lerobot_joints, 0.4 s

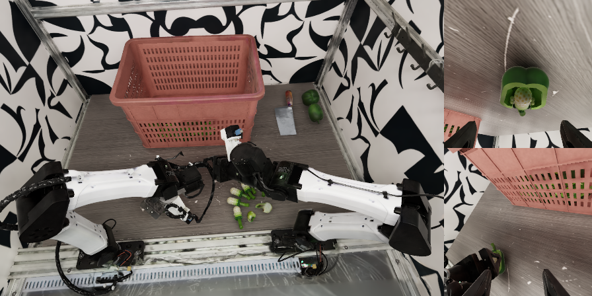R joints 60 55 39 -13 14 41, 199 -39 219, 63 61 -48, 40 -78 -48, 51. L joints -62 88 52 -60 -26 67, 157 145 77, 33 30 -89, -74 67 -5, 84. Camera -186 -45 841, 57 -3 -82, -7 -100 -2
{"right_j1.pos": 60.5, "right_j2.pos": 54.9, "right_j3.pos": 38.9, "right_j4.pos": -13.1, "right_j5.pos": 14.0, "right_j6.pos": 40.6, "right_grip.pos": 55, "left_j1.pos": -62.3, "left_j2.pos": 87.8, "left_j3.pos": 52.4, "left_j4.pos": -60.2, "left_j5.pos": -26.4, "left_j6.pos": 66.7, "left_grip.pos": 90}

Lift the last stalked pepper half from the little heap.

{"right_j1.pos": 60.2, "right_j2.pos": 54.9, "right_j3.pos": 38.9, "right_j4.pos": -13.6, "right_j5.pos": 13.7, "right_j6.pos": 40.3, "right_grip.pos": 56, "left_j1.pos": -61.8, "left_j2.pos": 89.1, "left_j3.pos": 51.7, "left_j4.pos": -60.9, "left_j5.pos": -27.3, "left_j6.pos": 68.2, "left_grip.pos": 90}
